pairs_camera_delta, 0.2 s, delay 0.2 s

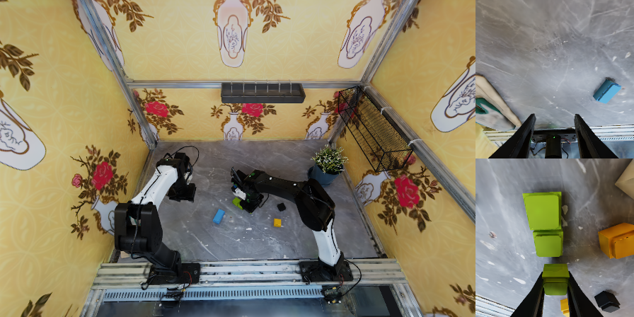R 64 241 910, 0 65 76, 66 -57 49, 30. L -233 185 846, 0 65 76, 100 4 -4, 57. Camera 885, 0 -64 -77

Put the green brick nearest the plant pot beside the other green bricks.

R: position x=-11 y=+6 z=+5 rotation rx=-0.1 ry=-0.2 rz=-1.1 grip=-30 | L: position x=+0 y=+0 z=+0 grip=+1
